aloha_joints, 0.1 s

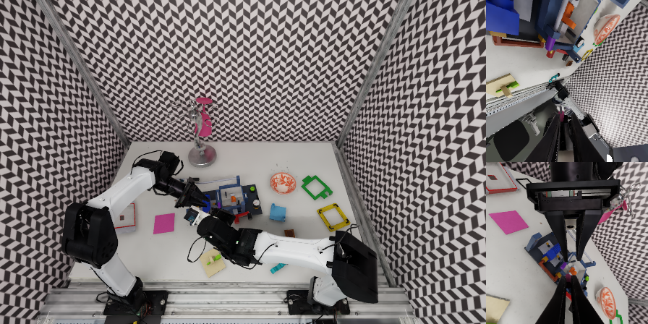R joints 70 86 57 -6 39 -19, 240 48 184, 80 38 -47, 60 -52 60, 9. L joints -15 100 79 -64 59 -49, 282 78 182, -19 -84 -50, 60 -50 62, 15. Camera -107 -60 880, 63 0 -77, 0 -100 -1
[-0.266, 1.739, 1.382, -1.120, 1.038, -0.856, 0.17, 1.227, 1.508, 0.989, -0.106, 0.674, -0.325, 0.10]

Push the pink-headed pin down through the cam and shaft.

[-0.232, 1.761, 1.431, -1.275, 1.043, -0.739, 0.17, 1.227, 1.507, 0.987, -0.097, 0.676, -0.329, 0.00]
